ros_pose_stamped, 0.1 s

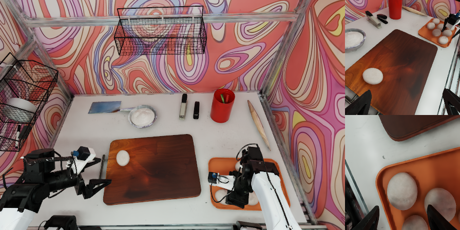R 160 -277 66, 6 25 -97, 97 -25 0, 70. L 175 181 203, 47 -73 -50, -80 -59 11, 98. Camera -100 -99 854, 63 5 -78, 4 -100 -4
right_pose: {position: {x: 0.1595, y: -0.2772, z: 0.0664}, orientation: {x: -0.783, y: -0.608, z: -0.102, w: 0.082}}
right_gripper: {position: 0.0698}
left_pose: {position: {x: 0.1754, y: 0.1808, z: 0.2027}, orientation: {x: 0.785, y: -0.366, z: 0.423, w: 0.266}}
left_gripper: {position: 0.0983}

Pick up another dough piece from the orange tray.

right_pose: {position: {x: 0.1601, y: -0.2749, z: 0.0554}, orientation: {x: -0.788, y: -0.602, z: -0.100, w: 0.082}}
right_gripper: {position: 0.0645}
left_pose: {position: {x: 0.1756, y: 0.1808, z: 0.2026}, orientation: {x: 0.785, y: -0.366, z: 0.424, w: 0.266}}
left_gripper: {position: 0.0982}
